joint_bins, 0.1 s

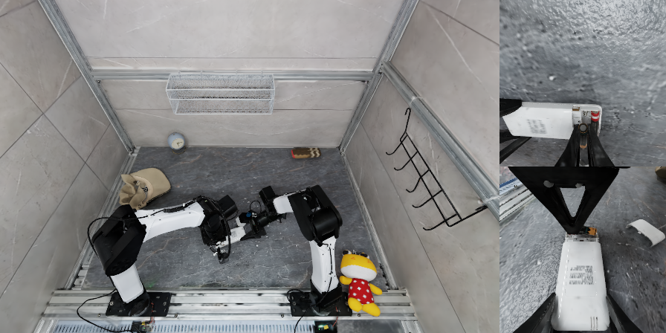R joints 24 119 58 -22 -60 -82, 254 -33 15, -29 81 -50, 94 35 1, 53. L joints -49 103 67 -51 3 111, 210 51 43, -1 -7 -100, -34 94 -6, 9. Camera -127 -60 893, 64 -1 -77, 0 -100 1

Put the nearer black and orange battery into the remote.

128 127 127 130 128 129 109 128 129 129 127 128 129 7
